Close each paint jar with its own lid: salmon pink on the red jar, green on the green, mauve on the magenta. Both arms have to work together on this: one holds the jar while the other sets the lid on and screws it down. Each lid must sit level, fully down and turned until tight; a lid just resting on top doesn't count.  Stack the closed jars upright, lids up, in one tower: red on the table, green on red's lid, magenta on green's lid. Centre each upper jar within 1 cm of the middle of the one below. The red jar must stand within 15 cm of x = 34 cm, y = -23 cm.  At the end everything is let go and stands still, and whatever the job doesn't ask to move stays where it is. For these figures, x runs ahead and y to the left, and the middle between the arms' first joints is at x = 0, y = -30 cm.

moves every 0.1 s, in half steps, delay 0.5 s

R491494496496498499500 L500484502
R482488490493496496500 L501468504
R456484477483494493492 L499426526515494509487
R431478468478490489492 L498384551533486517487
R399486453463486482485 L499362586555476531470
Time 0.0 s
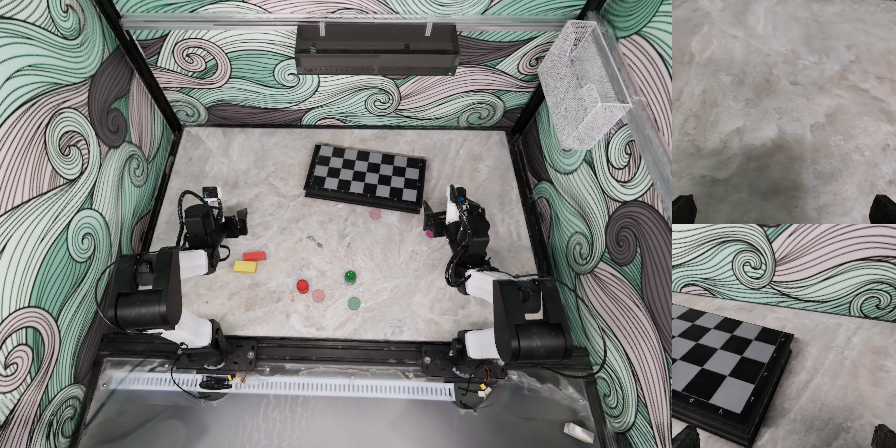C562 R563716381490522597599497510093 L416734392506554584600494497093

R385504441450486476489 L493360609569466540477
R372526424437486469483 L486366634580458547482
R373542410429488466489 L477368646588454550493
R379552402424490462484 L474372642591454547500
R383558401425492459489 L475368628593456545500
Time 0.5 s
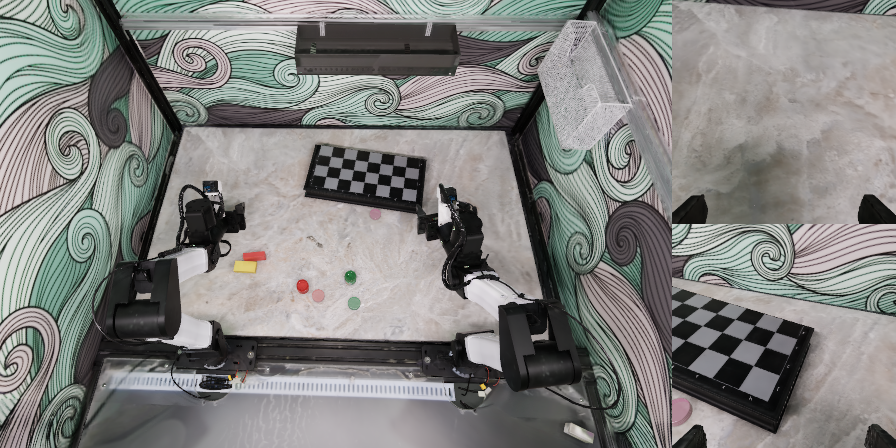C562 R554713377485529595598496517083 L417726395502550587600499498076

R385560400425492457493 L479388586579464534500
R386554396427492457500 L482412549562472525500
R386550396429490459500 L487432514542482514500
R386546396431488460500 L492448500529490510500
R390550395432486462500 L497462495517494505500
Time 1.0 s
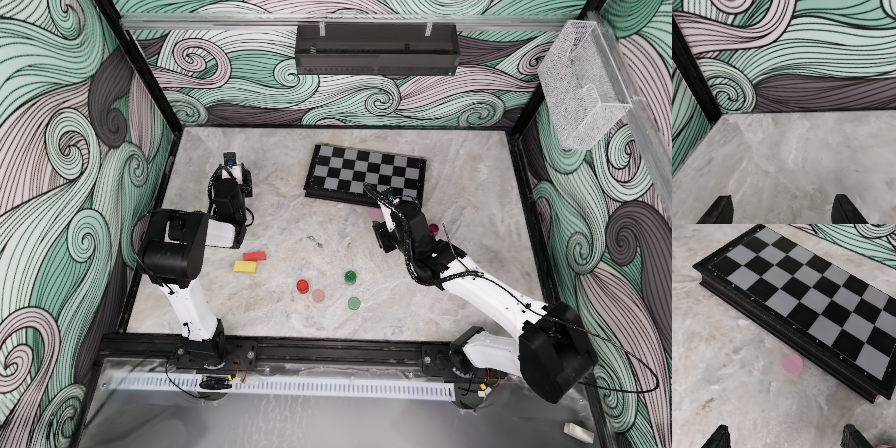C562 R521712362474561575591490540057 L418712422477511597595525520053

R397550394432486464500 L498474498512498502500
R423550403440488466500 L500484500508498502500
R444548411445490469500 L502488500508498502500
R478540428456492473500 L502490502
R497534444465494479500 L504498503
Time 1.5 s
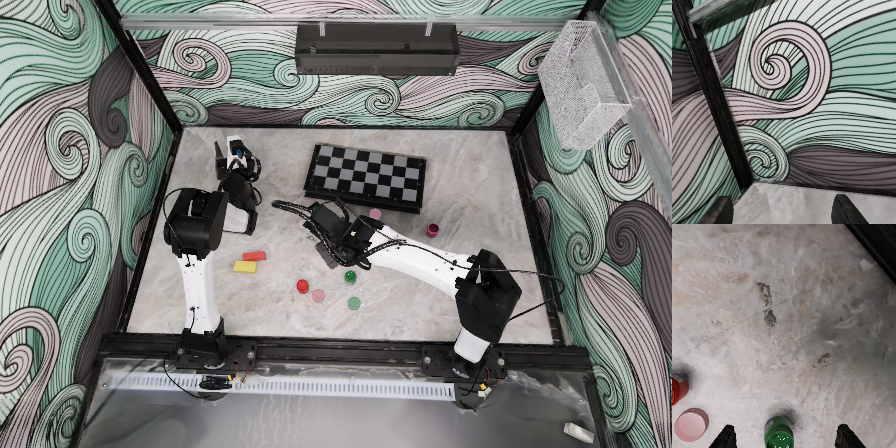C562 R489719346484590540582490556053 L415701430465480592587528539053

R512520460477496483500 L504502501
R516510473484498487500
R510504480489498492500
R507504483491498492500
R507504483493498493500
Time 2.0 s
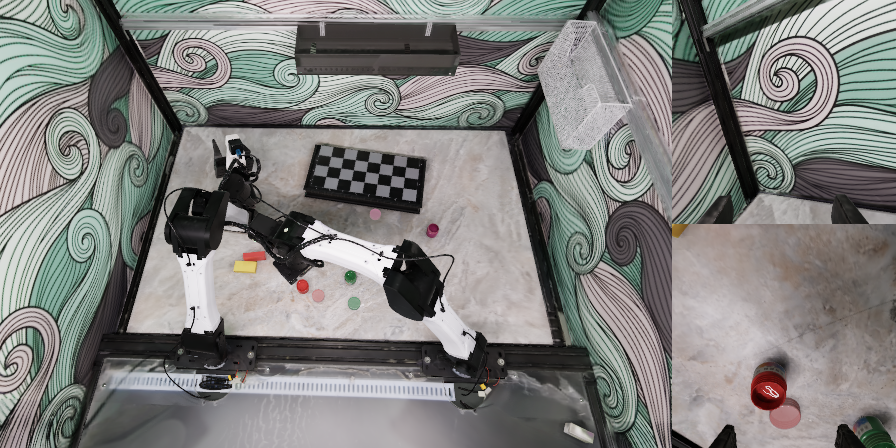C562 R470727335494599511576497565053 L415698430464476590586527542053

R507504485493498493500
R507506487495498495500
R504504489
R503502495
R503502496
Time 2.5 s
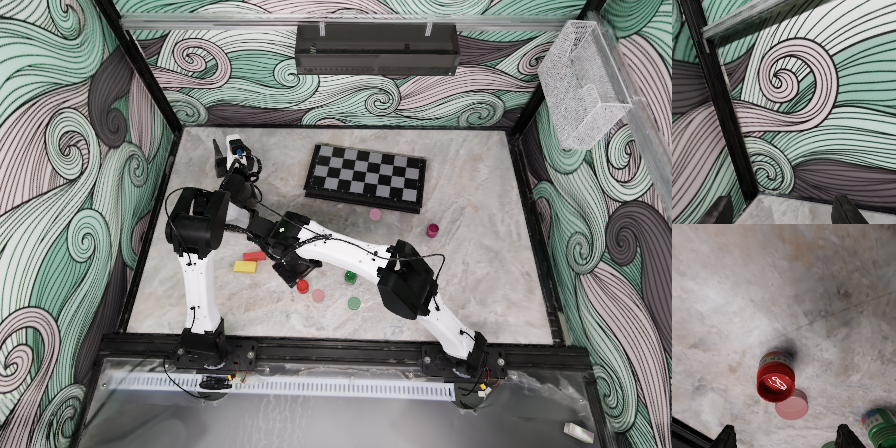C562 R471728333498600506575498566053 L415698430464475590586527542053

hold
hold
hold
R500508500
R498514498
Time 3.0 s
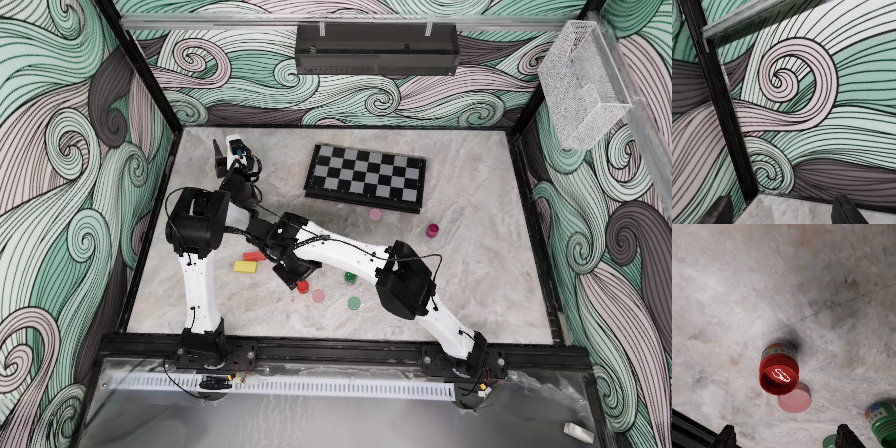C562 R471728331500600503575498566053 L415698430464475590586527542053

R496530497
R493546495
R488562498
R486572499
R485562505503502505495
R484546507503502505495
R482526509503502507500
R486516507503502507500
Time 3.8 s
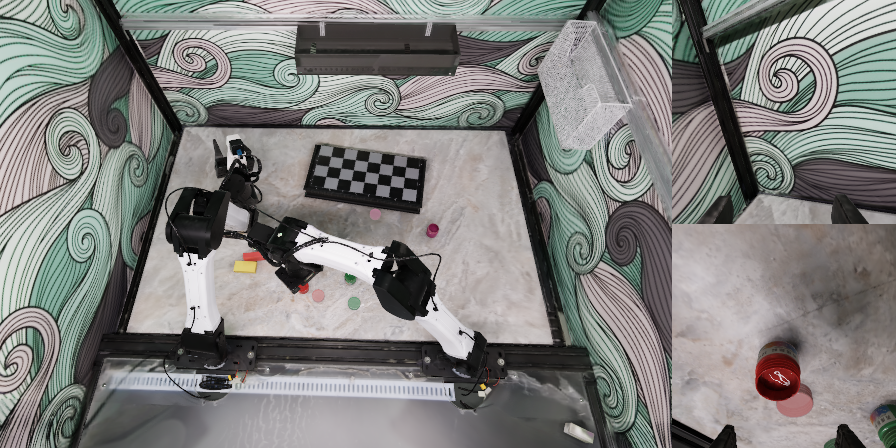C562 R473733329503600502574497567053 L415698430464475590586527542053

R491510504
R495508503
R495504503
R495504503
R497504504
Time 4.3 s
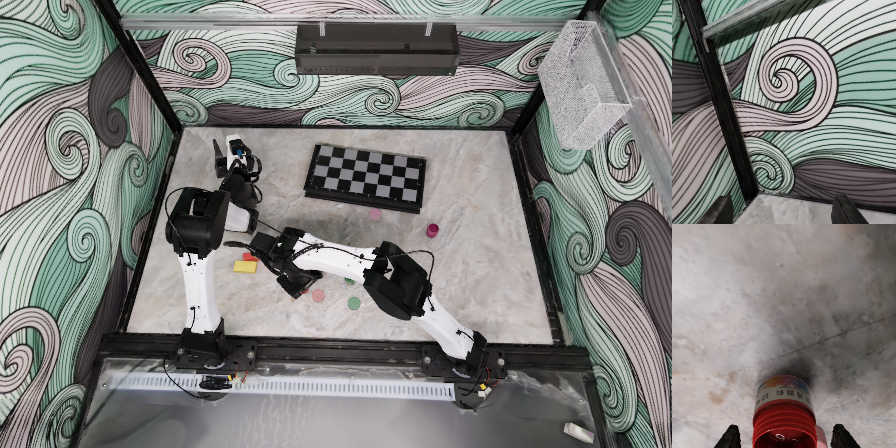C562 R472742329503600502574497567048 L415698430464475590586527542053

R498504502
R500504502
hold
hold
hold
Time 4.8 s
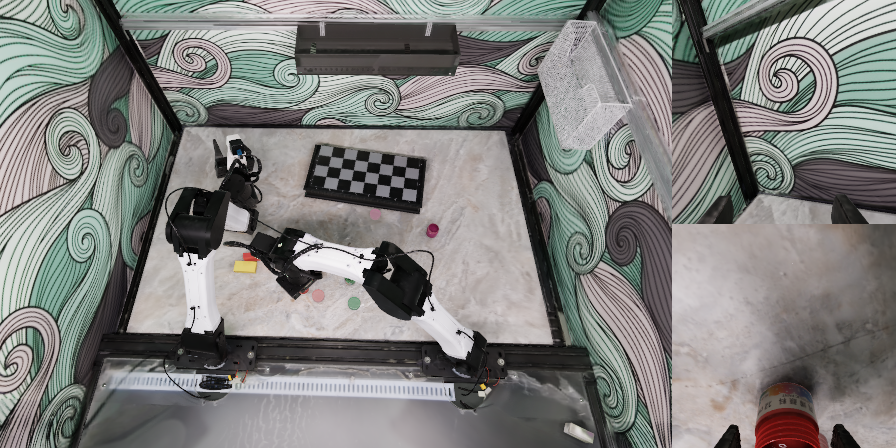C562 R471743329501600503574498567048 L415698430464475590586527542053

R500502500500502498460
R502502500500502498460
R502500500500500498469
R500500500500500500469
R500500502500500500469
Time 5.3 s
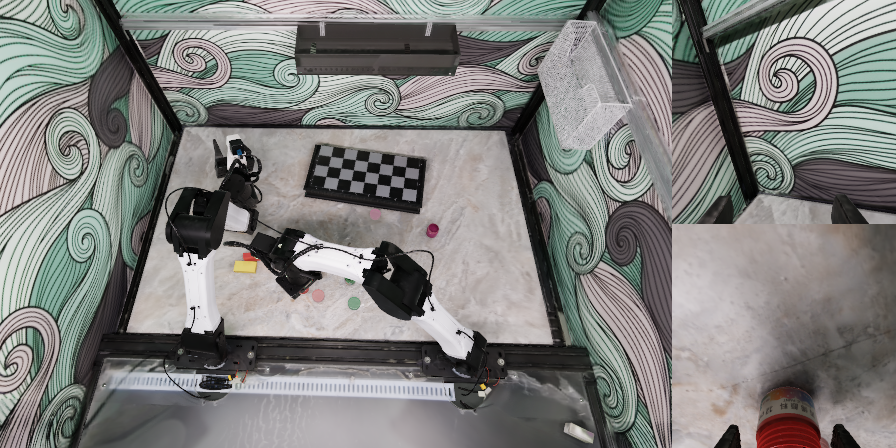C562 R471743329500600503574498567048 L415698430464475590586527542053

hold
hold
R500492502
R498486502
R498464502
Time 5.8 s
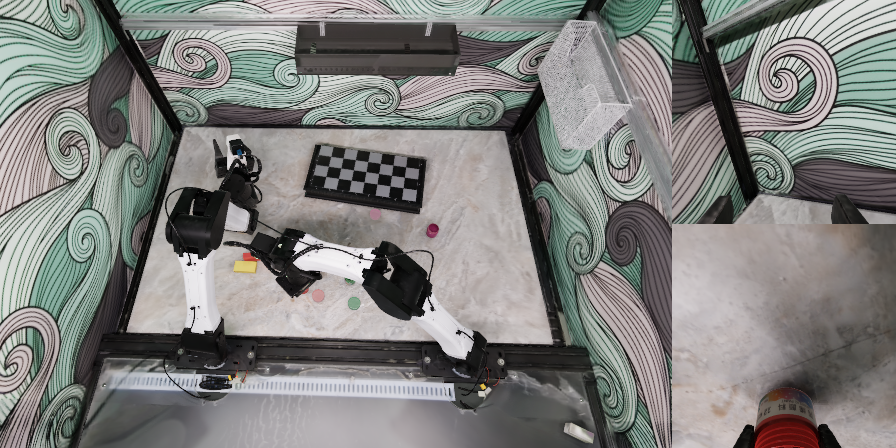C562 R471743329501600503575498566032 L415698430464475590586527542053

R498442502
R521402506501500504490 L510500500498504500500
R547372511501498506490 L522500500498506500500
R597356517502496511490 L555500499500512500500
R633344530505494517490 L580498498500518500500
R662360536504492519490 L616498490500526500500
R666384539506490522490 L636498484500530500500
R664412535504486519490 L660498473500534500500
R663430530504482519490 L675498463500538500500
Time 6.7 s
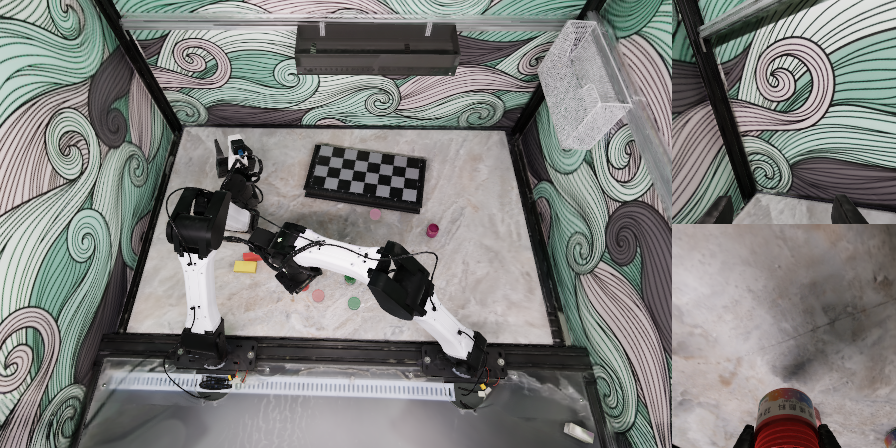C562 R473735330501600502575498566032 L417698430465476590587528541053

R662436528504480521490 L677498450500540500500
R662438526506478522490 L673498443500540500500
R655444523506476522490 L665498431500538500500
R646450517506474522490 L662500422500538500500
R621462506504474519490 L658500411500540500500
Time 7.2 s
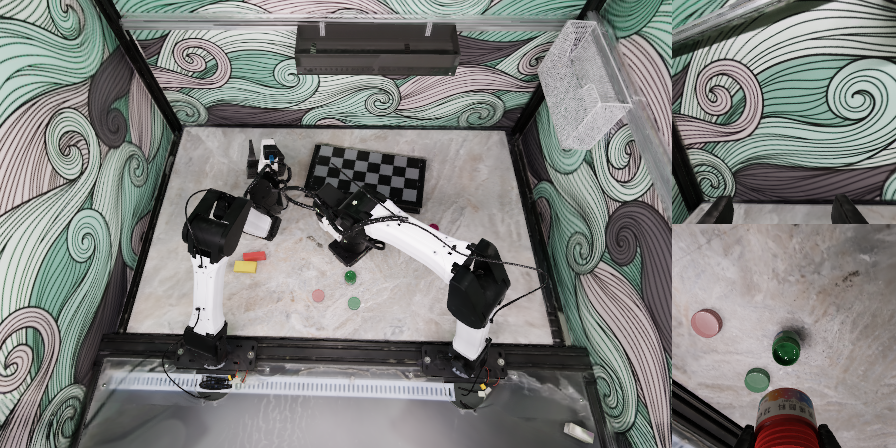C562 R502714338492600504577504564032 L441698428481476595593528526053

R598468499503474517490 L654500404500540500500
R561470492503474515490 L645500394500538500500
R535468491506476513490 L641500385500540500500
R510472492508482512490 L635500376500540500500
R497476493506486509490 L628500370500540500500
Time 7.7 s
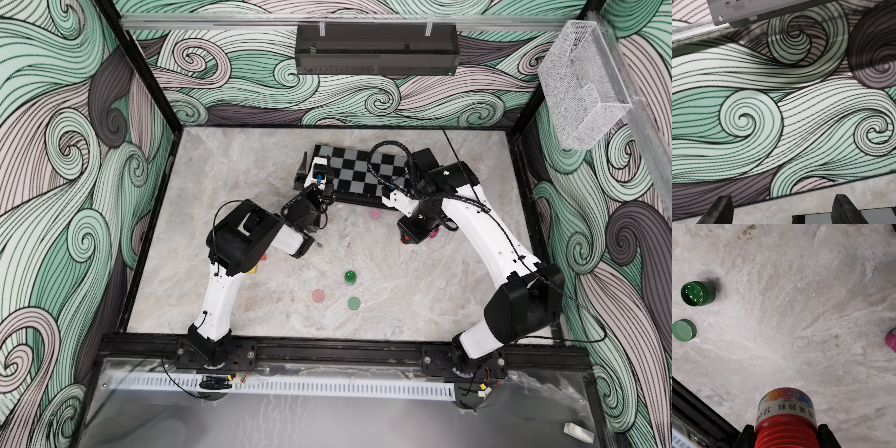C562 R541704348481598505576511564032 L485698414513476596596528494053

R495480493505492507490 L617500362498540500500
R495480495505494507490 L610500355498540500500
R495480495505496507490 L596500358498536500500
R495480497505496507490 L582500365498534500500
R496482497505498505490 L559498389498528500500
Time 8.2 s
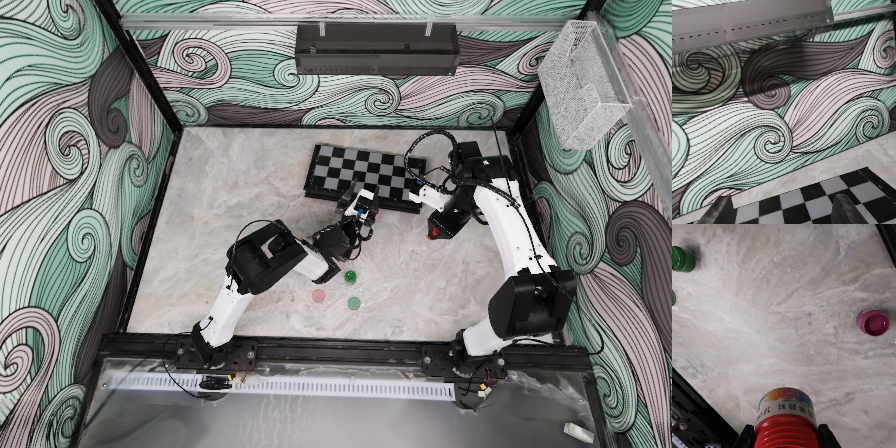C562 R554702349476597504570515570032 L518698389540476588590528467053

R497486495505498505490 L545498409498522500500
R499490496 L527498438498516498500
R499492496 L516496460498510498500
R500496498 L505496483
L501496494
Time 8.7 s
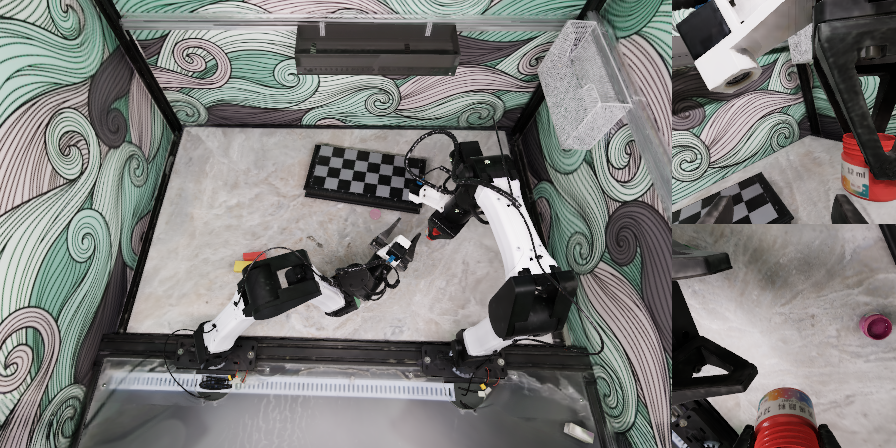C562 R553701349474597503567516572032 L542698358563476573577528443053

L498496502
L498496502
L498496502
L498496502
L498496502
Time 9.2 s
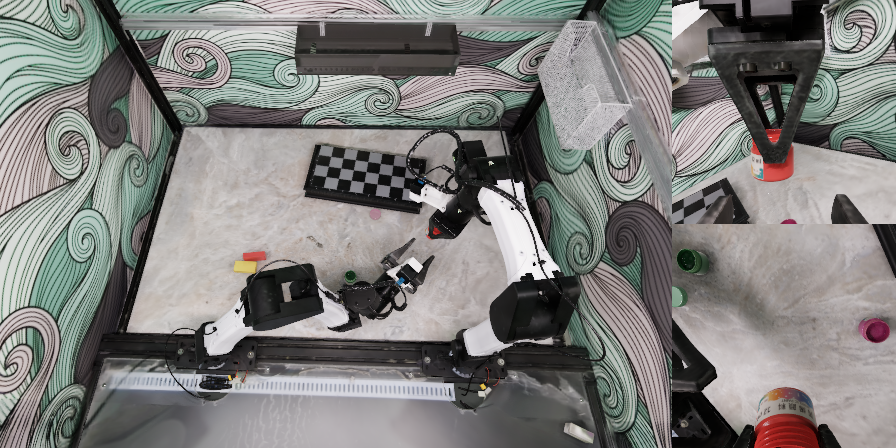C562 R553699348472596505566515573032 L548699346570476567571529436053

L498496502
L498496502
hold
hold
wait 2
L501496504
